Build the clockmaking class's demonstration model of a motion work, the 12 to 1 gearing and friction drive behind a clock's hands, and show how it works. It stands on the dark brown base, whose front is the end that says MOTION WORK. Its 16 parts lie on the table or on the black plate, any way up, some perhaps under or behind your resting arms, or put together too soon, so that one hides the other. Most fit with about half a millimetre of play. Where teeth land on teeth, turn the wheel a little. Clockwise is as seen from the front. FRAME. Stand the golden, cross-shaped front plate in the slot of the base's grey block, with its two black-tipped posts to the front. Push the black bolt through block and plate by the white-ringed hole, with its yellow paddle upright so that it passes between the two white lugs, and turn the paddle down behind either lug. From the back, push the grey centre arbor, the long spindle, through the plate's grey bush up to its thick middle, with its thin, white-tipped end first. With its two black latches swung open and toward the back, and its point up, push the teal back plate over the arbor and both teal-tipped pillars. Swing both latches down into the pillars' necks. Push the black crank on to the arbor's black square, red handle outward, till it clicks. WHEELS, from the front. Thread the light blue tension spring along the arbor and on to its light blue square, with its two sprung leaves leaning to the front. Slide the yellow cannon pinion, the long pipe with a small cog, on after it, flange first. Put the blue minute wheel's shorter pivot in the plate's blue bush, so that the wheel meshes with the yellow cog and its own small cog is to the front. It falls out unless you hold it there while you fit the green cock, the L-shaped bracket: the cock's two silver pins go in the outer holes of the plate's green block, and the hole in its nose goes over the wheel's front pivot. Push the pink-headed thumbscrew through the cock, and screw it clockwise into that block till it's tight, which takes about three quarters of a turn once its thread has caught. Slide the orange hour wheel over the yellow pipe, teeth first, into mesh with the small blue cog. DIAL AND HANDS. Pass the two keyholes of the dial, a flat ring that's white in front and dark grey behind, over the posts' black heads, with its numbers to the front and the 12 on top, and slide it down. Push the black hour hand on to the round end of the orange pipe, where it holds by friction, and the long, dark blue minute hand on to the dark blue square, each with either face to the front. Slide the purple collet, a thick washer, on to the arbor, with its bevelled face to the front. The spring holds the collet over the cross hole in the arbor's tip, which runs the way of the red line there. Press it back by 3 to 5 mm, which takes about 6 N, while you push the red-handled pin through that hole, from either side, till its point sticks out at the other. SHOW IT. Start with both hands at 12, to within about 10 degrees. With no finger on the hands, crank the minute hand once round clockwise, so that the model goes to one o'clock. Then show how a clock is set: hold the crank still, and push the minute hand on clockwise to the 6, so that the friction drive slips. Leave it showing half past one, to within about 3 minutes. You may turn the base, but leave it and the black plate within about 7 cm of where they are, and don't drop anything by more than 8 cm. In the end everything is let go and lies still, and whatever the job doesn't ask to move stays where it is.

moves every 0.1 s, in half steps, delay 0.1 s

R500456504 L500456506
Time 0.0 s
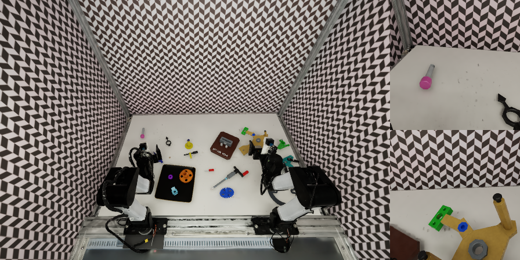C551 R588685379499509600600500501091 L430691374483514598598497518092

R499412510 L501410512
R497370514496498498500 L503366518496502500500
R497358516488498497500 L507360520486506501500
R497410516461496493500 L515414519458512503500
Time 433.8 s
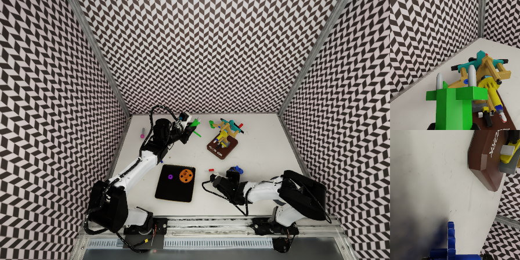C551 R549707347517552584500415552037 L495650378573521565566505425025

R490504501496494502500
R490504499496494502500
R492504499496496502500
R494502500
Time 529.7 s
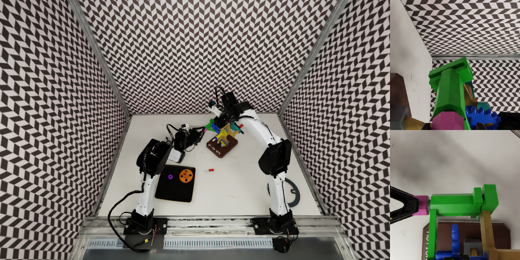C551 R527673404461584538569499572005 L512686402574499567498400501034

L498508502
L498506502
L498504502
hold
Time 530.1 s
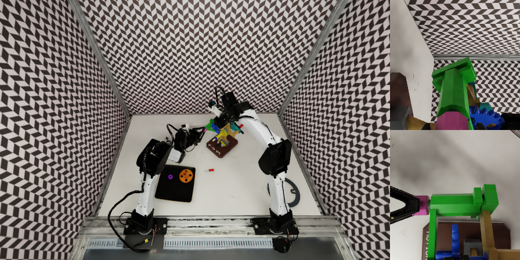C551 R527673404461584538569499572005 L512687402574500567498400503034

hold
hold
hold
L500500500500500498495
L502500500500500498495
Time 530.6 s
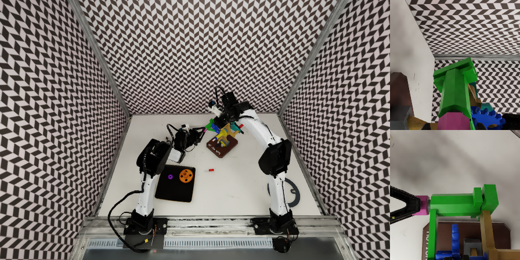C551 R527673404461584538569499572005 L512687402574501567498400503032

L500498500500500498495
L500496500502500498495
L500494500502500498495
L500496498500500498495
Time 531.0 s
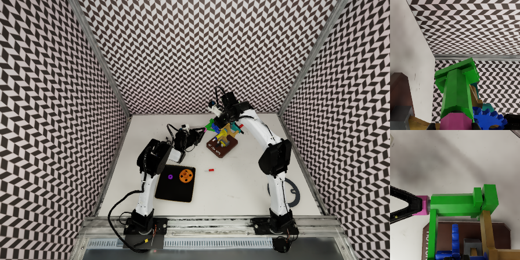C551 R527673404461584538569499572005 L512687403574501568498400503025

L500498498500500498495
L500498498500500500495
L500498498500500500495
L500498498500500500495
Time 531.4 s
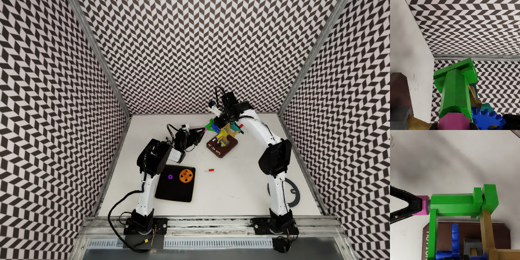C551 R527673404461584538569499572005 L512687403574501568498400503023

L498498498500500500509
L498500500
L500500498
hold
